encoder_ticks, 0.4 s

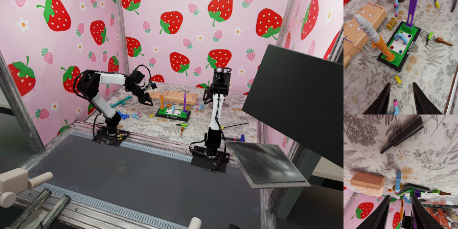R joints 5 134 119 -80 -29 70, 429 -186 83, -11 49 -87, -92 -37 -9, 45. L joints -21 64 41 -34 24 32, 232 144 124, 32 -56 -76, -87 -49 0, 45. Camera -871 -350 872, 78 25 -58, 30 -95 0
2109,3571,3398,1143,1715,2846,45,1810,2776,2511,1664,2320,2417,45

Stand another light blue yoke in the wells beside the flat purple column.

2104,3636,3471,1096,1724,2876,45,1810,2776,2511,1664,2320,2417,45
